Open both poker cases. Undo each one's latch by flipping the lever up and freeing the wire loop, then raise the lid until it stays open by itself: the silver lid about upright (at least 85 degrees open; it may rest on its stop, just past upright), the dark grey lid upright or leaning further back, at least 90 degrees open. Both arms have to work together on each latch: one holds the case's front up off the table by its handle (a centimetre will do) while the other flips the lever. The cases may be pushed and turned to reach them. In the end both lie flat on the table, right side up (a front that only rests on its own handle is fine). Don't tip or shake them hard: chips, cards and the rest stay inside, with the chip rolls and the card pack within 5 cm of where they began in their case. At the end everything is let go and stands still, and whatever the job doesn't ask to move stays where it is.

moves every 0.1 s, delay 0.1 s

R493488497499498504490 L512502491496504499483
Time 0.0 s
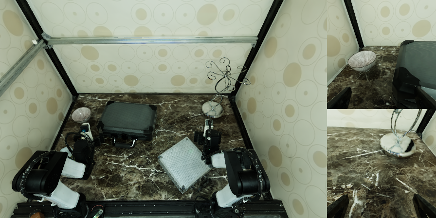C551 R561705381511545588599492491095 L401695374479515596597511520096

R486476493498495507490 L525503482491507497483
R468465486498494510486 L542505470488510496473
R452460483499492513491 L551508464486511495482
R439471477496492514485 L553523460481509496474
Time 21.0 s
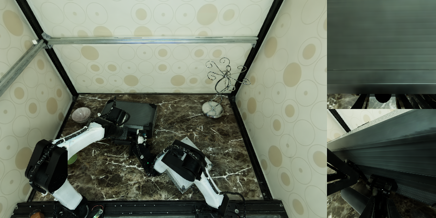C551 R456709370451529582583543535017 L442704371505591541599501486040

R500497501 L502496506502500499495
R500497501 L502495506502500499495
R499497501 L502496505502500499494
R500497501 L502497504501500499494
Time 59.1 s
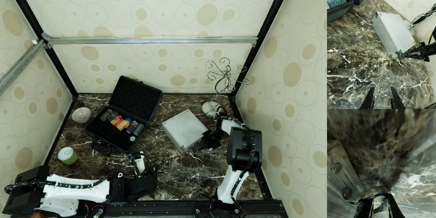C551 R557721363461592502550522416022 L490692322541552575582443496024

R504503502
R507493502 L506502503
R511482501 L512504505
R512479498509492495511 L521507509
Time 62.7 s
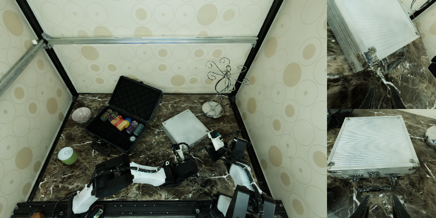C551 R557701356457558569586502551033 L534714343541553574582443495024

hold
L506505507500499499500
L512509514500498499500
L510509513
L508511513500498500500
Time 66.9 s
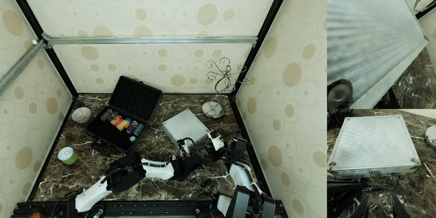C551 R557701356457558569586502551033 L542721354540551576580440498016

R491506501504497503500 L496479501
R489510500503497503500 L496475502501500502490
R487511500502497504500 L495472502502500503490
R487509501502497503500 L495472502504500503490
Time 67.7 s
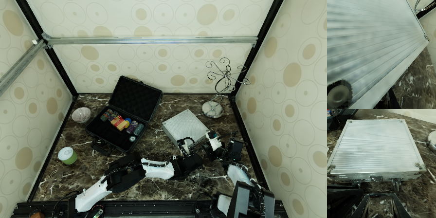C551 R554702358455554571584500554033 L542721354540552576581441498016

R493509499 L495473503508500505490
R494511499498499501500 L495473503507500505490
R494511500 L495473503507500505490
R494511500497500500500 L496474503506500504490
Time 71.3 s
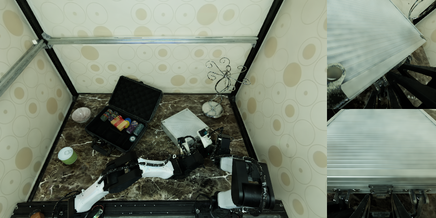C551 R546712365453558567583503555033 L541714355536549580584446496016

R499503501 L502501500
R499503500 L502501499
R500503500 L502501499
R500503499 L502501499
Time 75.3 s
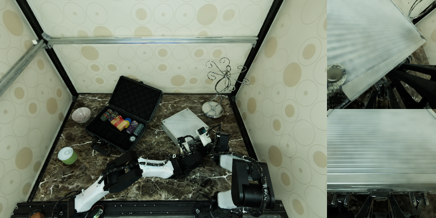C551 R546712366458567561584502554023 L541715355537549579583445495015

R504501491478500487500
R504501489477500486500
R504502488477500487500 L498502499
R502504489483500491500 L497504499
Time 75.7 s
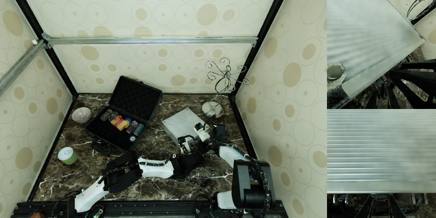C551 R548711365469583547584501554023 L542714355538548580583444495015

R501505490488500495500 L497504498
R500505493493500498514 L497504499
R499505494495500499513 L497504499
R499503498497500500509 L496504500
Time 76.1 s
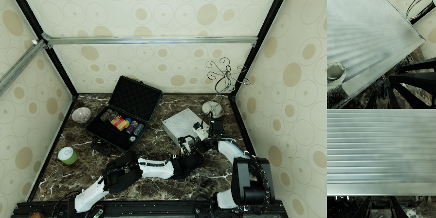C551 R548712362472588538584503554036 L542714355538548579583444494015

R500500504 L497504500
R500499505 L497503500
R501499505 L497503500
R500493505499501498500 L497503500
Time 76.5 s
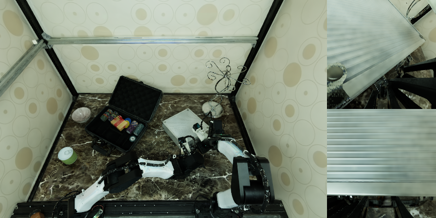C551 R547713362472589537584504554036 L542714354538548579583445494015

R500487505498500497500 L497502500
R500481505497500497500 L497502500
R499477507498500497500 L497502500
R498475507498500497500 L497502500
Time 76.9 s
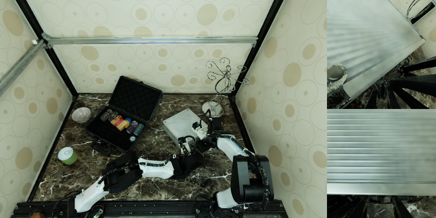C551 R548709362475591532584503554036 L542714354538548579583445494015

R498476506497500497500 L497502500
R498483505 L497502500
R499490504 L497502500
R499495502 L498502500
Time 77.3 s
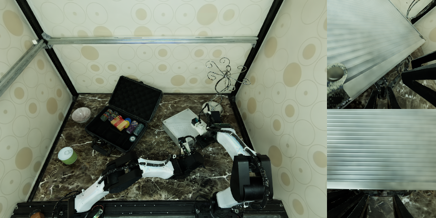C551 R548705362479594528584503555036 L542714354538548579583445494015

R498495505503501502500 L497502500
R498493508504501502500 L498502500
R497493509505501502500 L498502500
R498493509505500502500 L498502500
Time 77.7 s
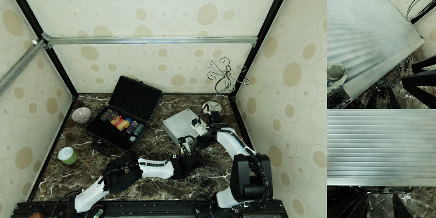C551 R548705362479594526584504554036 L542714354538548579583445494015

R498493508505500502500 L498502500
R498494507504500502500 L498502500
R498494506503500501500 L498501500
R498495504
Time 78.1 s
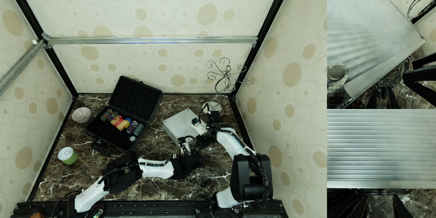C551 R548705363478593528584503554036 L541714354537549579583445495015

R499496502
R499497501
R499498500
L501498501
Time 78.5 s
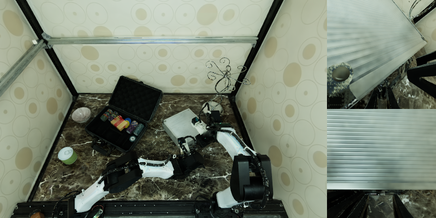C551 R547704364478593529584503554036 L541715354536550579584446496013

L502497500
L502497500
L502497500
R500504501501501502500 L502497500
R501509502502503504500 L502497500
R500511503501503504500 L502497500
R500514501500502503500 L502497500
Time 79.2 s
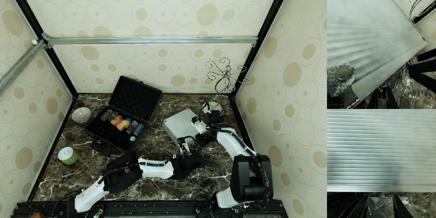C551 R546704365476592532584503554036 L540715354536550579584446496012

R500513501 L502497500
R500515499 L502497500
R501515499497501500500 L502497500
R501515499497501500500 L502497500
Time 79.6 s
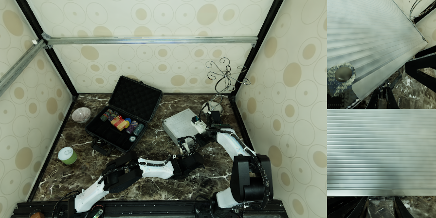C551 R546704366475591534585504553036 L540715354536550579584446496012

R502514499 L502497500
R502514499 L502497500
R502513499498501500495 L502498500
R502513499498501500495 L502498500
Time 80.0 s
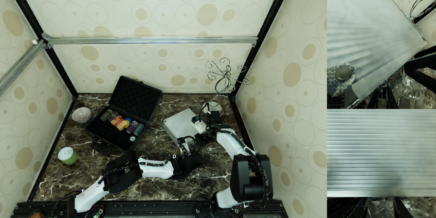C551 R546704366475591533585504552035 L540715354536550579584446496012

R502512499498501500494 L502498500
R502507499499501500494 L502498500
R501503500499500500494 L502498500
R500501500500500500494 L502498500
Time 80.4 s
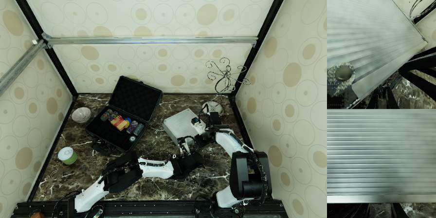C551 R546707366476592532585505552026 L540715355536550579584446496012

R500500499500500500494 L502498500
R500500499500500500494 L502498500
R500500499500500500495 L502498500
R500500499500500500495 L502498500
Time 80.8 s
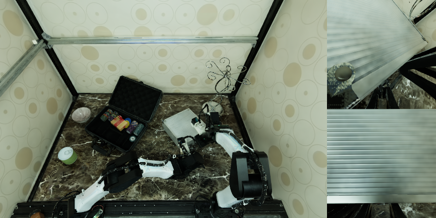C551 R546707366476592532585505552025 L540715355536550579584446496012

R500498499501500501507 L502498500
R500496499503500502500 L502498500
R500494498505500503500 L502498500
R500491498506499504500 L502498500
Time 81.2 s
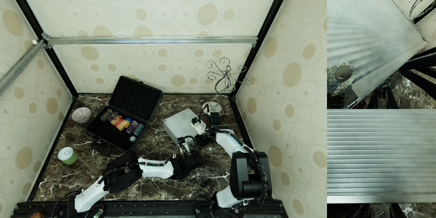C551 R546707366475591534586505552025 L540715355536550579584446495012

R500491498506499504500 L502498500
R499491498506500504500 L502498500
R499492498505500503500
R499493498503499502500
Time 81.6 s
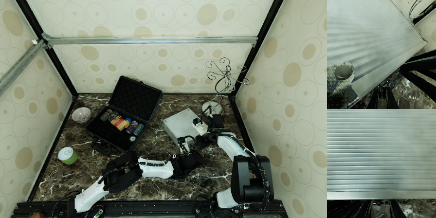C551 R547706366472588539585504552025 L541715355536549580584446495012

R498494498
R498495497
R498495497
R499495497
R498496497
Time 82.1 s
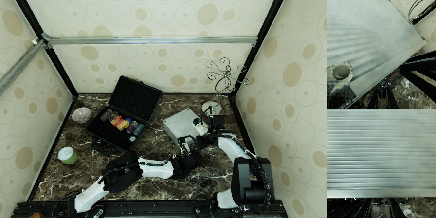C551 R547705366472587540585503552025 L541714355536548580584446495012

R498497497 L500502499
R498499497 L500503498
R498500498 L500503498
R498501498 L500503498
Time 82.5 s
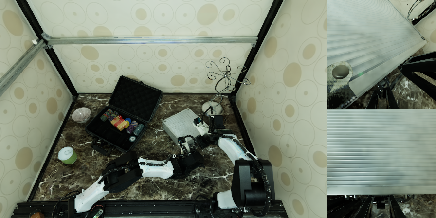C551 R547705366472587541585503552025 L541714355536548580584446495012

R498501498 L499503499
R498501498 L499503499
R498501498 L499502499
R498501498
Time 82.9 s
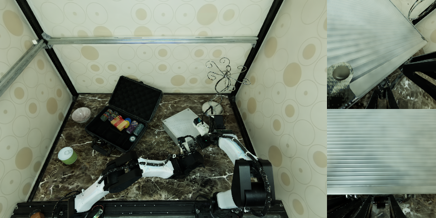C551 R547705366472587541585503552025 L541714355536549579583445495012

R498500498
R499501499
R499501499
hold
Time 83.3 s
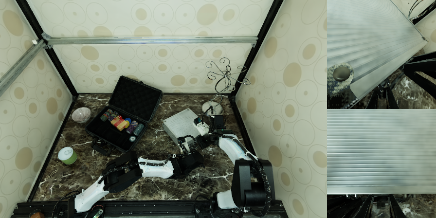C551 R547705366471587541585504552025 L541715355536549579583445495012

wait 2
R500500499504501503500
R500499499510501507500
R500500498516501510500
R499499498520501512500
R499498499523500514500
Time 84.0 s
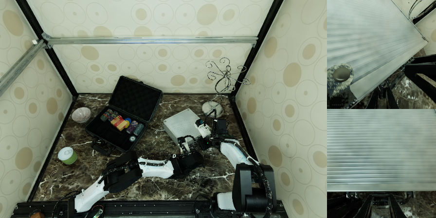C551 R548704365465578552585504552025 L541715355537549579584445495012

R500498499525501515500
R499499500526500515500
R499500499527500516500
R499502500526500515500 L499498502
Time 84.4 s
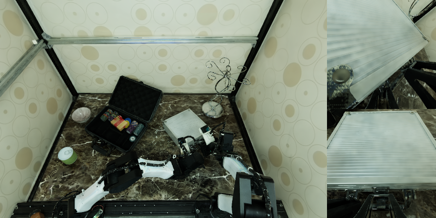C551 R548705363455557569585505552025 L541715354537550578584446495012

R499504499526500515500 L499498502
R499503500522500512500 L499497503
R501499500520501509500 L500496503
R503494501515502504500 L501493504503498498490
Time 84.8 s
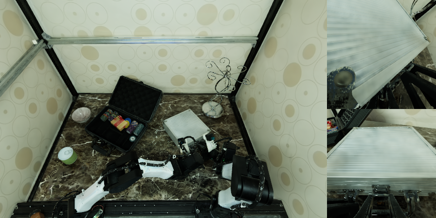C551 R548708362447535577584509554025 L540717353537552577585448495012

R503494501511503501500 L502492504503498497490
R503494500508503499500 L502492504503498497490
R503495500506503499500 L502492504502498497490
R502496500504503499514 L501494503
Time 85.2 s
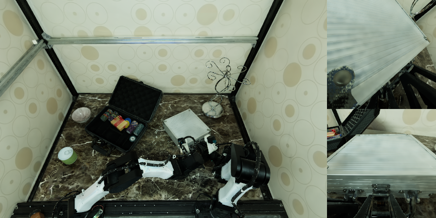C551 R548707362446527580584507554025 L541716354537550578584446495012

R502499499502503499512 L501496502
R503500500502503498507 L500498501
R505497505504503497500 L500502499
R506496506504503496500
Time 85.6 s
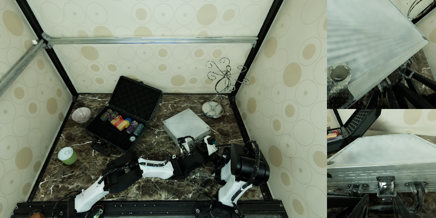C551 R548708361445527579583509554037 L541715355537548580583445495012

R505496505503503497500
R510491495500502494500 L500504499497501500490
R515485485498501491500 L500506498494501498490
R516485480495501490500 L500511496492501497490
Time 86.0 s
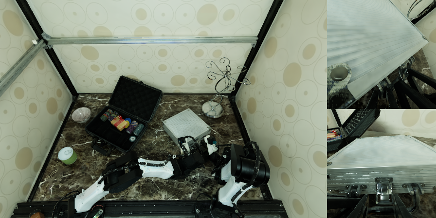C551 R550703361449526582585502553037 L541714355537548579583444495012

R512498475487499493500 L500515495491501496490
R502520479479498497500 L498519494491501496490
R499526485477498498500 L496524493492501497490
R496526490482498500500 L494527491493501498490
